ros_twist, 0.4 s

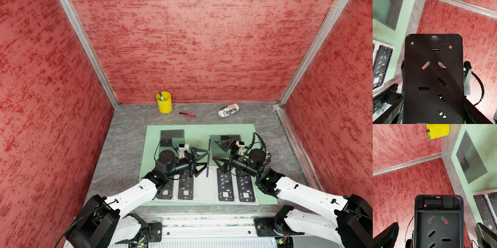R 275 -49 207, 61 77 -18, -29 1 -96, 94. L 237 2 215, 31 -94 -12, 30 -2 95, 74. Camera -86 87 883, 61 -1 -79, -4 -100 -2

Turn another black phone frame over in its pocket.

right_twist: {linear: {x: 0.047, y: -0.216, z: 0.020}, angular: {x: -0.45, y: -0.32, z: -0.30}}
right_gripper: {position: 0.094}
left_twist: {linear: {x: -0.017, y: -0.003, z: -0.056}, angular: {x: 0.61, y: -0.19, z: -0.03}}
left_gripper: {position: 0.067}
